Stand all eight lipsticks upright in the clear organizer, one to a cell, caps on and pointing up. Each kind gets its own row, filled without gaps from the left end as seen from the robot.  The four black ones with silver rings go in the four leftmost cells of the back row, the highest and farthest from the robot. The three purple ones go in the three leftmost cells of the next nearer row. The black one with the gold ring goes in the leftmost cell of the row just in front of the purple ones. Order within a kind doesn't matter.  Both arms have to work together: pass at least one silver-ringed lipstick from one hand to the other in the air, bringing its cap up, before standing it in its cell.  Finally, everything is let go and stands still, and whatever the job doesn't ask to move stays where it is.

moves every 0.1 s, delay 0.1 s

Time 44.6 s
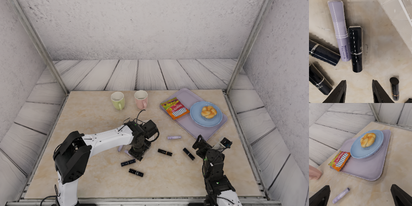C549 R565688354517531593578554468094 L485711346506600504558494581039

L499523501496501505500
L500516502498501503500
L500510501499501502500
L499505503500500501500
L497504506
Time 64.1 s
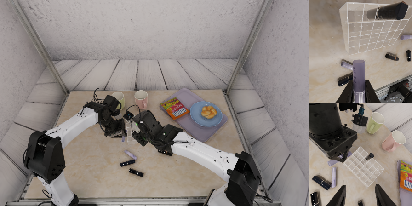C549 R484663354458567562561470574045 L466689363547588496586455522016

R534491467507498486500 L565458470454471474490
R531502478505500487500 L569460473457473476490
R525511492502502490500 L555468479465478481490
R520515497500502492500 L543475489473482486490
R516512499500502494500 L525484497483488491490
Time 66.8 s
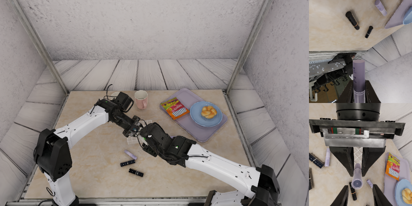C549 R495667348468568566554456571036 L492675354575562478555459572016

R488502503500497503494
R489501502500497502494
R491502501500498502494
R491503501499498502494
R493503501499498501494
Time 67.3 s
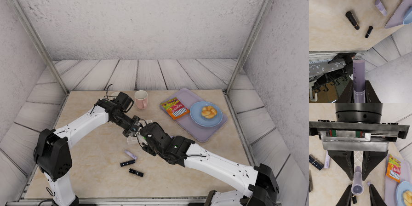C549 R493667349466567566554456572025 L492675354575562478555459572016

R495501500499499501494
R497500500500499501494
R499498500500500501494
R499498500501500501494
R500499500500500500494
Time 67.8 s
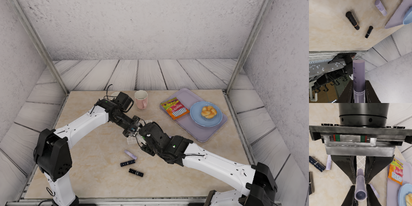C549 R492667349465568565553457573017 L492675354575562478555459572016

R500499500500500500495
R500499500500500500492 L498499501500500500524
R500498500500500500492 L497498501500500500524
R500499500500500500493 L488491503500501500518
L480485505
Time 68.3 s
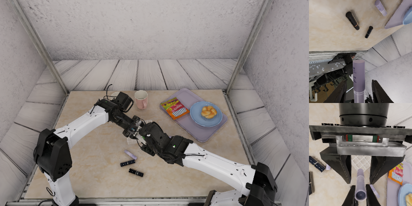C549 R492667349465568565553457573016 L491675354575562478555459572038

L477487502504507500500
L478493496508514500500
L476506485514527500500
L473516479519536501500
L469523477524544502500
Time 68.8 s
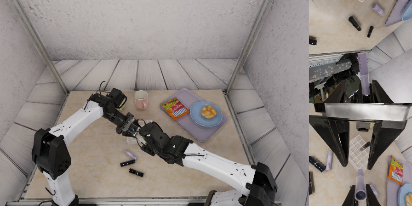C549 R492667349465568565553457573016 L482672354571565474566450557038

L467525476527548502500
L469524476530552502500
L470524476531553501500
R504499504499501501490 L473526476531554502500
R508500508497502501490 L475528475530554503500
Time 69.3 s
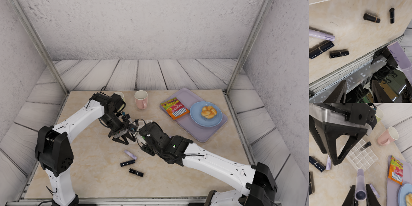C549 R492668349465568565553457573016 L472682347551578464582443494038

R515501519493506503490 L481523475532555502500
R520502527489508504490 L485518478533555501500
R514505536484510506490 L490516483535554499500
R505509540480511508490 L494517487535553499500
R484512540477511509490 L499519490535553499500
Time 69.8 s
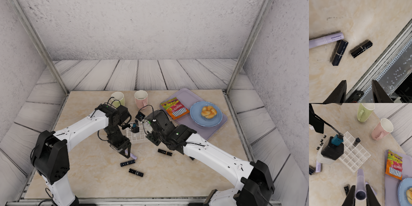C549 R499667364470573562565468569016 L467692335526591468557459429038

R469513537476512509490 L504519493535553499500
R456513532477511509490 L509519495535552499500
R451513526478512508490 L513518496536551498500
R462515515481510505490 L516515499533547498500
R473516505484508503490 L519512503531542498500
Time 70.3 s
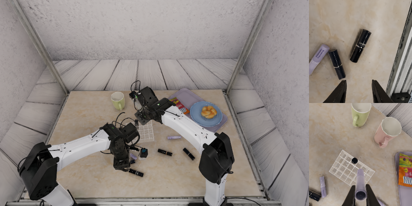C549 R482669383468581549577492563016 L469702326512599491498491400038

R488518493487505500490 L518509508524531498500
R496516490490503498490 L514508509517522499500
R500513490493502498490 L510506510510513500500
R499510492495501498490 L507505509506508501500
R498509493496500499490 L504505506503505501500
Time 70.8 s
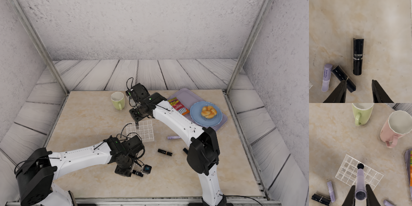C549 R480672383470585543580497560016 L473706326512599506471510405038

R498508493496500499490 L502505503502503501500
R497508494497500499490 L502503502
R498508494497500499490 L501502501
R498507495 L501502501
R499506497 L501502501
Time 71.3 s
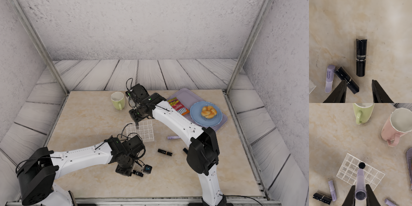C549 R479672382470586542580498560016 L473707327512599507470511405038

R500505498 L501502500
R501503499 L501502500
hold
hold
hold
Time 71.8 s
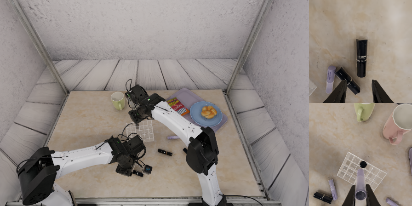C549 R479674382471586541580498560016 L473707327511599508468511406038

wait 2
R500503498499499499490 L502498501
R499507496 L505496501499501501500
R498516497497499497490 L505496501
R497525497496499496490 L505494502
R497527501495499496490 L502494501
R498530502495500495490 L501494500
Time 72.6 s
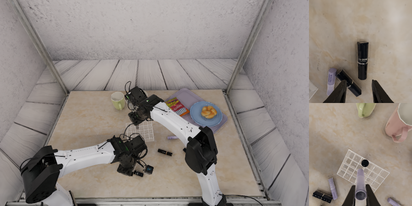C549 R478679380473589538579498561016 L474708327511599507467510406038

R498524503496500496490 L501494501
R499517502498500497490 L501494501
R499507502 L501495501
R499502502 L501497500
R499501502
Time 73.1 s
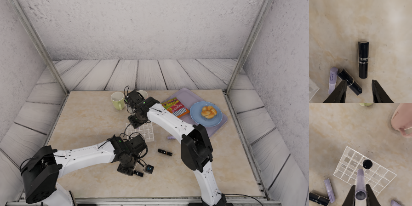C549 R478685381476591534579498561016 L475707328510599507467510406038

R500501502
R500501502
R500501502
R499501502
hold
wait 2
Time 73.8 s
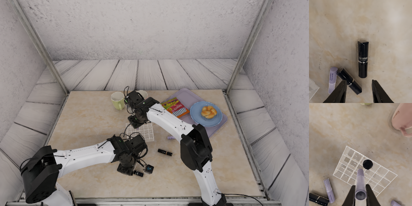C549 R478686381477591533579498561016 L475706327510599507467510406038

R499497501
R499497501
R500496504
R501496507501501501490
R502497506
R503500504
R504501503
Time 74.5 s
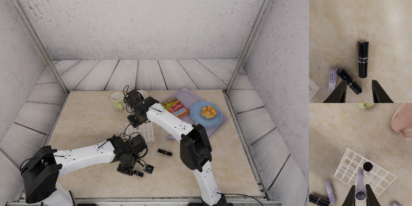C549 R477685381476591534579498561016 L475706327510599507467510406038

R504502502
R504502502
R503502502
R503502502
R502501501
R502501501
R502501501
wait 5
R500502499499502501490 L499503500
R501504498498504501490 L499506499499500501500
R501504498498505501490 L498506499
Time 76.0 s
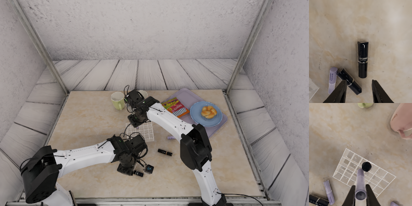C549 R478685382476591534580498560016 L475706327510599507467510406038

R501505499498504501490 L498509499498500503500
R501507498498503500490 L498512499498500504500
R501508498 L498514499497500505500
R501509499 L498515499497500505500
R500510499498501499490 L499514500497500504500
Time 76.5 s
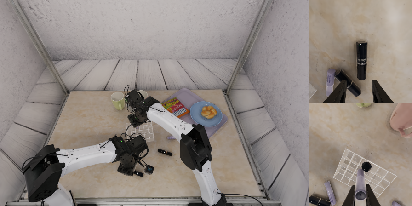C549 R478686382476591534581499559016 L474709327508600505467507406038

R500510499 L499514500497500504500
R500510499 L499514500497500504500
R500509499498501499490 L499514500497500504500
R500508499 L499514500497500504500
R500510500 L499514499497500504500
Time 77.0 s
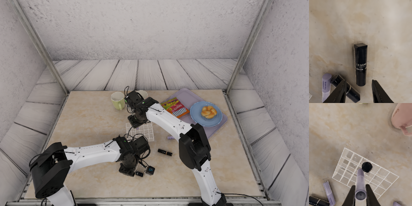C549 R478688382477592533581499559016 L475712327505600503467504406038

R499510500498501499490 L498515499497500504500
R499509500 L498515499497500505500
R499510500498500498490 L498513500498500504500
R499509500499499498490 L498512500498500504500
R499507500 L498510499498500503500
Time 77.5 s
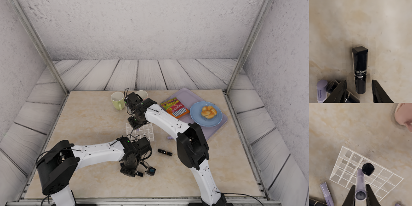C549 R478693382480593530581499559016 L475715327502600500467501406038

R498505500500498499490 L498508499499500503500
R498506500500497499490 L498507499
R498507500 L498506499
R498508501499498499490 L497506500
R497509501 L497506500
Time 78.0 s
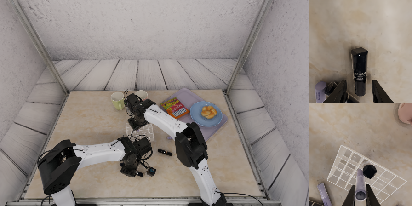C549 R478695382481594529580498560016 L475716327501600500466500406038

R497508501499499499490 L497506500
R498504501 L498504500
R498500501 L499502501
R498497501
R498497501
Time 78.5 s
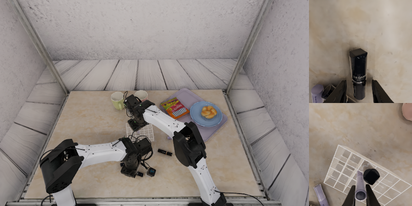C549 R477697382482594528580497560016 L474717327499600499466499406038

R498497501
hold
hold
hold
hold
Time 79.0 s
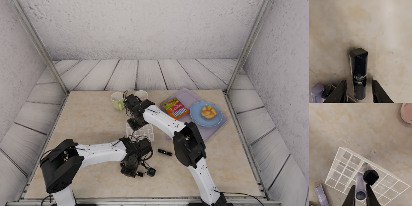C549 R477697383481594529579497561016 L474717327499600500466499406038

R500500499500500500531 L500500500499500500471
R500499499500500500531 L500500500499500500471
R500489499502500501523 L500498499500500499485
R500479500504500503500 L500496499500500499491
R501471497505499506500 L499485499503500495491
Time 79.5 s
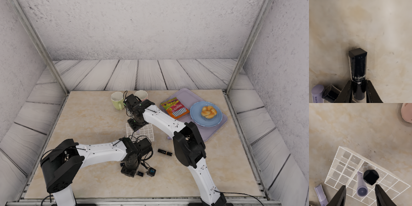C549 R477697382481594528579497561045 L474717327499600499466499406019

R501463494507497508500 L499474499505500491491
R502452486510493513500 L495467501505498484490
R501444480512490517500 L491465502504496478490
R500438475514487522500 L486464508501492468490
R497434473516484525500 L485463514499490459490
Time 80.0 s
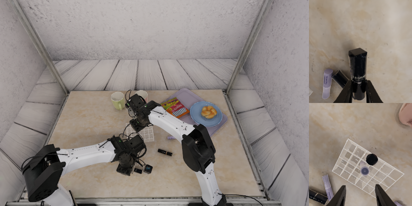C549 R480686375470590532575501566045 L471708328516599505473509404019

R497434471516483527500 L494456524499489450490
R497434472517482528500 L506449531500490444490
R496438474516483526500 L520445541501492440490
R495443476515483524500 L528442548502493438490
R493457482512487520500 L535442551504494440490
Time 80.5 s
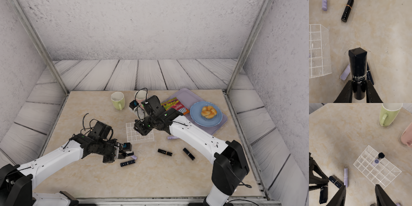C549 R481666364441572536559509580045 L466694344567573514506514401019

R494470486509490515500 L539442553504495444490
R494484492506493511500 L534449542504497455490
R495491496505496508500 L526453533505499465490
R497492498505497506500 L515460518506500476490
R499489498505498505500 L508470508506501485490
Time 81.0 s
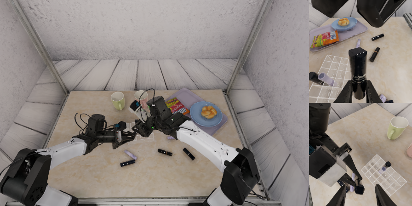C549 R480664361432565534552511585045 L476682360591534522521507402019

R499487499505499505500 L503480501505502491490
R500488498504499505500 L501487498503502494490
R500488498504499505500 L500491497502502495490
R500489498503499504500 L499493497502501496490
R500489498503499504500 L499494498502501497490
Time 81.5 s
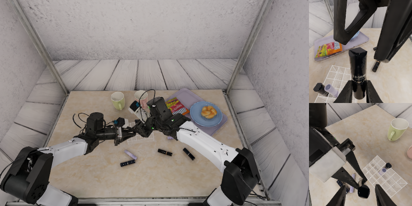C549 R479663361430563534551510585045 L477678361594527522521508402019

R500490499503500503500 L499495499
R501495500 L500495500
L500497500
R500502501
R500503500
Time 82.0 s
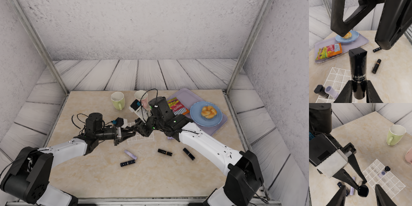C549 R479660360428560536550509586045 L477677361594525521520509402019

R500503500
R500503500
R500503500
R500503500
R500503500
R500503500
R500502500
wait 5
R501502501
R500509502499500500495
R500516502499500500495
R499522503499500500494
R497521504500500500494
R496511505502500502494
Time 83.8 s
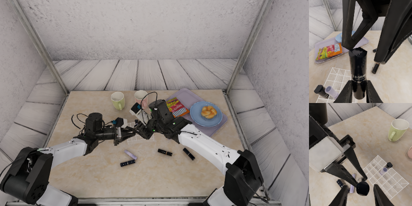C549 R480667360430562534551510586038 L477677361594525522520509402019

R495503505502500502494
R496498505503500502494
R496496505502500502494
R497497504502500502494
R497498504501500501494
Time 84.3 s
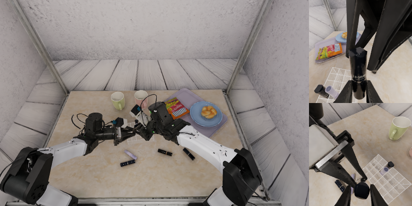C549 R479668360429561535551510586028 L477677361594525522520509402019

R498498503501500501494
R499499502501500501494
R499497501501500501494
R499497501501500501494
R500498500500500501494
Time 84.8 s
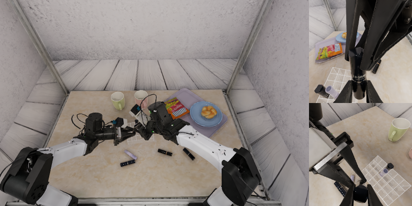C549 R479668361429561535551509586020 L477677361594525522520509402019

R500498500500500501495
R500498500500500501495
R500498500500500500507
R500498500
R500498500
R500498500
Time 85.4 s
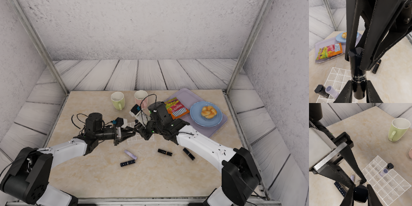C549 R479668361429561535551509586020 L477677361594525522520509402020

R500498500
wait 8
R500498500501500500490 L498500499500500500528
L496499499500500500528
R501501507502497499490 L486497496500500500520
R502503514502494497490 L477494494
R504509533505486493490 L476493493
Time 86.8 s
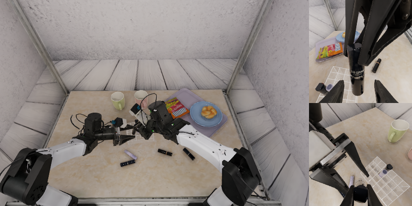C549 R479666363428560536550508586019 L474677361594525524522509403046

R506517546507478488490 L482494492
R507524552508471485490 L490499492499503500500
R507528548508467483490 L494502493498503500500
R504527527505470486490 L497502494
R502527509502474489490 L498501495
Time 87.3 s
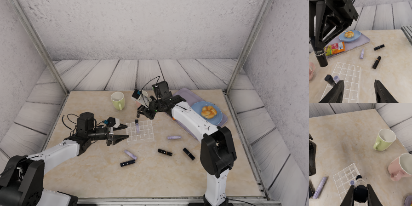C549 R482668391430565529529489595019 L469675360594525523522509403046

R502526490497482492490 L498500496
R499523485495487495490 L499500497
R499520485494492497490 L499500498
R499516488494494498490 L499500498
R498514490495496499490
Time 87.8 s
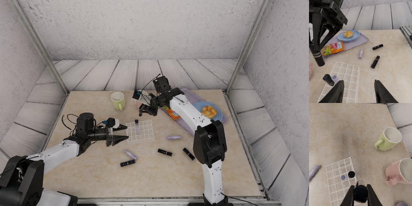C549 R483672391431569521516486598019 L469675359594525522521509403046

R498513491495496499490
R497513491495497499490
R498513491495497499490
R498512493495498499490
R499510494496498499490
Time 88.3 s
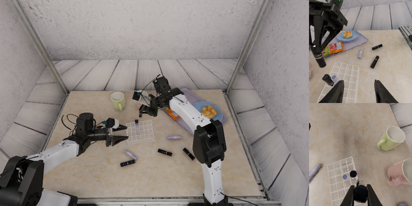C549 R483674390431570518514488598019 L469675359594525522520509402046

R499507495497499500490
R499503497
R499501498
R499501498
R500501499
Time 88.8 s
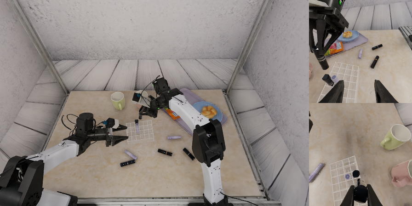C549 R483676389431571515513491599019 L469675359594525522520509402046

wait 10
R500502500500500499490
R500506499499500499490
R500515500497500498490
R500524501495500497490
R500529502494500497490
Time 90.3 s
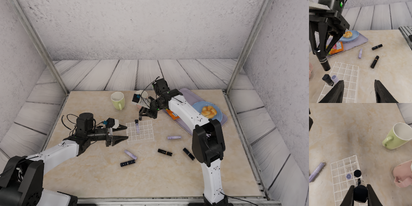C549 R483677389431571514512492599020 L469675359594525522520509402046

R500535503493500496490
R500530502494500496490
R500523502495500497490
R500515501497500498490
R500510501
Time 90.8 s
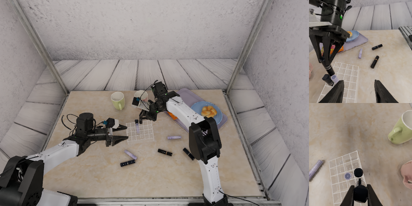C549 R483685389433574510512497599020 L469675359594525522520509402046

R500508501
R500508501
R500508501
R500508501
R500507501
R500504501
hold
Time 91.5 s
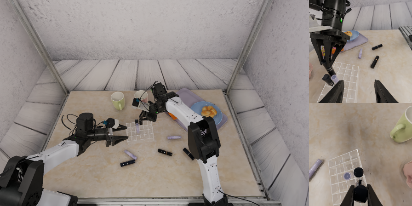C549 R483688389434575509512499599020 L469675359594525522520509402046

R501497500
R501497500
R500497500
R501497500
R501497500
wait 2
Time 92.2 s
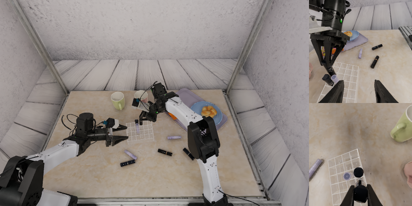C549 R483688389434575508512499599020 L469675359594525522520509402046

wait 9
R500498501503498500490
R500497501506495500490
R500499501505495499490
R500501501503497499490
R500503501
R500505501
R499508501
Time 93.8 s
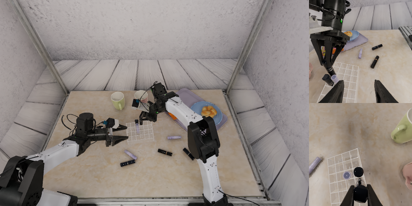C549 R483688389434575509509496600020 L468675359594525522520509402046

R499510502499499499490
R499513502
R499516502498500499490
R499518502
R499520502496501499490
R499523503496502499490
R499524503495502499490
R499525503495502499490
R499526503495503499490
R499525503495503499490
R499525502495503499490
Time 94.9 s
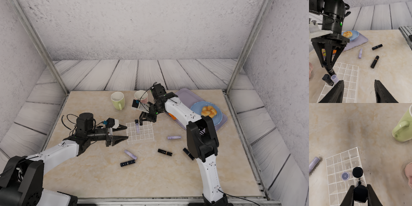C549 R483690390435575508510498599020 L468675359594525522520509402046

R499527502495502499490
R500528502495501498490
R500526502496501498490
R500523501497501499490
R500518501
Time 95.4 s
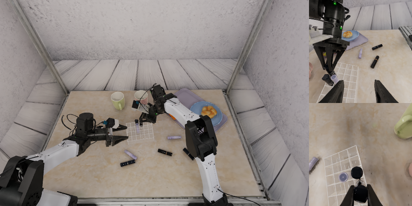C549 R482693390435576507511500599020 L468675359594525522520509402046

R500517501
R500516500
R500515500
R500514500
R500512500
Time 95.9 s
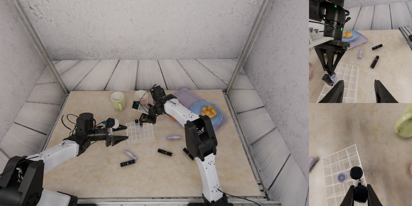C549 R482695390435576507512501599020 L468675359594525522520509402046

R500508500
R501503500
hold
hold
R501499499499500500514 L495495501500499500500
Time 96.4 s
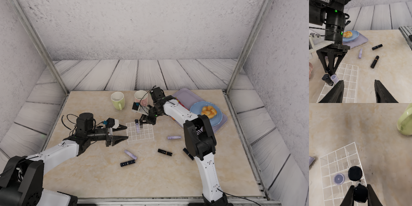C549 R482697391436576507512502599020 L468675359594525522520509402046

R500499499499500500514 L490491503500497500500
R500487500502500501511 L477478507500493500500
R500476500504500502500 L467467509500490500500
R499469495505499502500 L461458512501488500500
R498462490507498501500 L460455511500488500500
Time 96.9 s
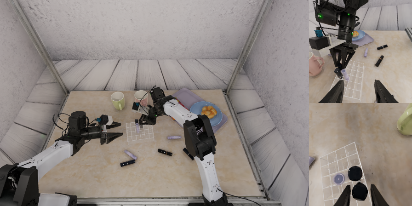C549 R482697391436576506512502599031 L458667363591524534532510406046

R494462476508495498500 L470468507498492500500
R490464461508492494500 L480480503496495500500
R487475444507488490500 L492493498496500500500
R486486435506486486500 L499497496497502500500
R488497431505486484500 L501496497
